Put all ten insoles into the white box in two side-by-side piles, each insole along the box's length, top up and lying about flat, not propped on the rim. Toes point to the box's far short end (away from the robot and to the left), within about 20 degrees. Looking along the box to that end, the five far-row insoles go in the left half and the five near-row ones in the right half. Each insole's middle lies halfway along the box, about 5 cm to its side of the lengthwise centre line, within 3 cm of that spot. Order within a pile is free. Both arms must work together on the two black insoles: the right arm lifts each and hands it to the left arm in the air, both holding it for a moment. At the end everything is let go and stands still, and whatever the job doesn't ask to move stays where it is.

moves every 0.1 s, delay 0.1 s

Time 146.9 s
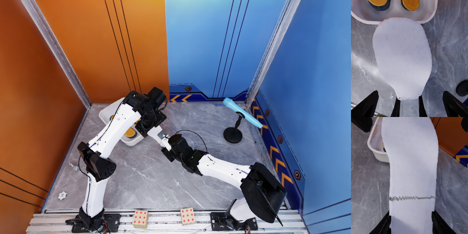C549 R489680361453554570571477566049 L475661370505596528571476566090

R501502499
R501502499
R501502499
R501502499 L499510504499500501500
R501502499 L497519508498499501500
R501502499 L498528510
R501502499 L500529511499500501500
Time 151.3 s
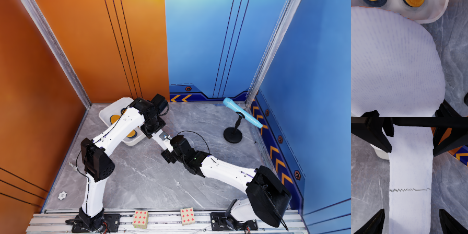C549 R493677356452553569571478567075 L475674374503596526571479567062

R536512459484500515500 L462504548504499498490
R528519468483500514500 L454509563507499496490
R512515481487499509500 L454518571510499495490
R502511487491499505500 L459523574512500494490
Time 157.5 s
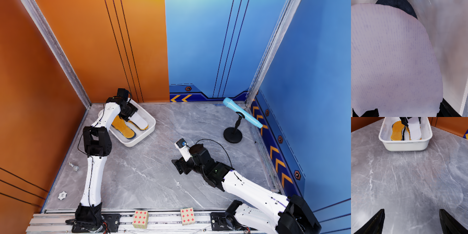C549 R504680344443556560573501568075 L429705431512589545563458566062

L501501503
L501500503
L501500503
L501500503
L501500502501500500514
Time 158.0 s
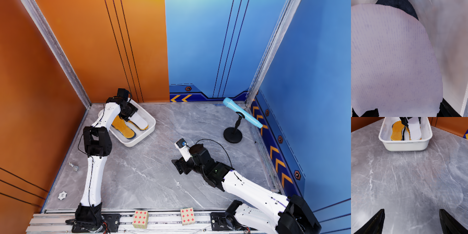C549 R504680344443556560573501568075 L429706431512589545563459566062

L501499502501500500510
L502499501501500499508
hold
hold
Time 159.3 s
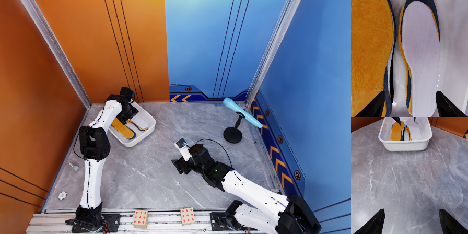C549 R504680344443556560573501568075 L432693414493593535568478570071

L510434484512495508500
L497451493511495503500
L494456499511496499500
L498455503512497496500
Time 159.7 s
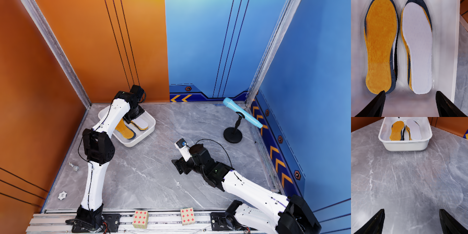C549 R504680344443556560573501568075 L438685408479591536570489571071

L501455503512498495500
L503455505513498494500
L503456505513499494500
L504460505512500495500
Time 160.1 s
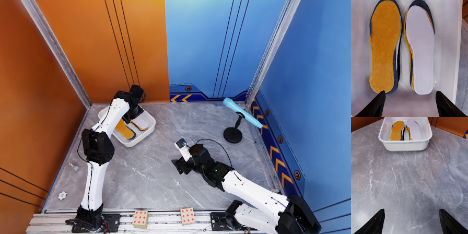C549 R504680344443556560573501568075 L437681407479590537569486572071

L504470506509500496500
L503486505505500497500
L503501503
L502510500
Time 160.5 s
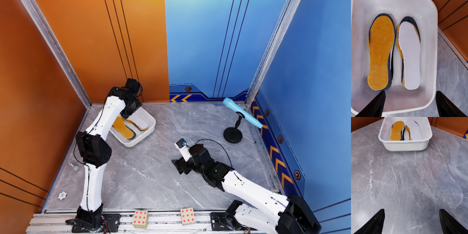C549 R504680344443556560573501568075 L438671409482586547567476570071

L501511499
L501510499
L501510499
L501507499
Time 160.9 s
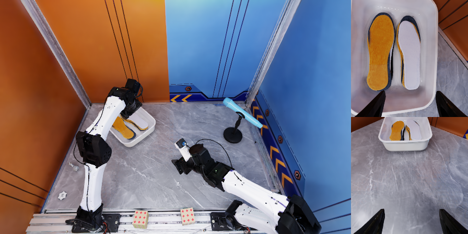C549 R504680344443556560573501568075 L438672409482587546567476570071

L501507499
L500505500
L500503501
L500502501
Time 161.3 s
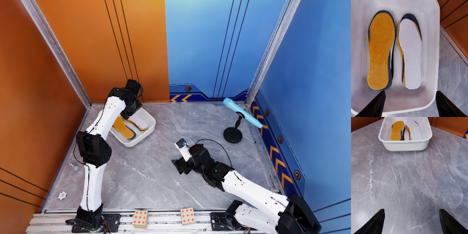C549 R504680344443556560573501568075 L438673408483587545568477570071

L500502501
L500502501
L500502501
L500502501
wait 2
L500498500
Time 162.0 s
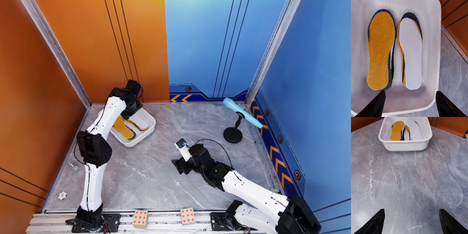C549 R504680344443556560573501568075 L438674409482588544568478570071

L500497500
L500497500
L500497500
L500498500
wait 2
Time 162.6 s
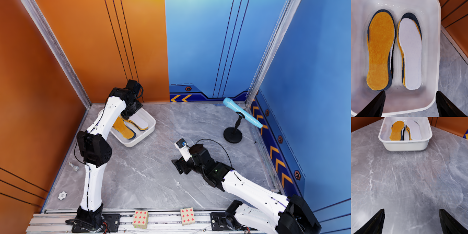C549 R504680344443556560573501568075 L438674409482588545568478570071

hold
hold
hold
hold
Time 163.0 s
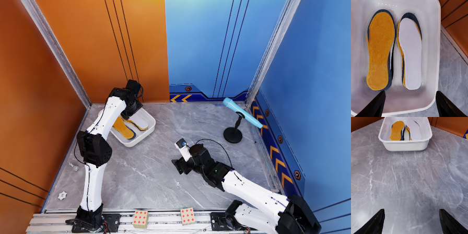C549 R504680344443556560573501568075 L438674409482588545568478570071

hold
hold
hold
hold
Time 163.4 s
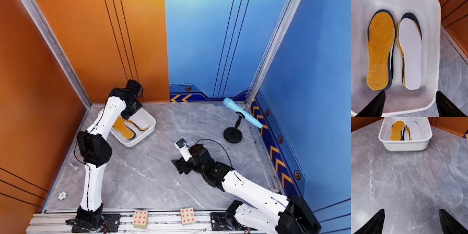C549 R504680344443556560573501568075 L438674409482588545568478570071

done
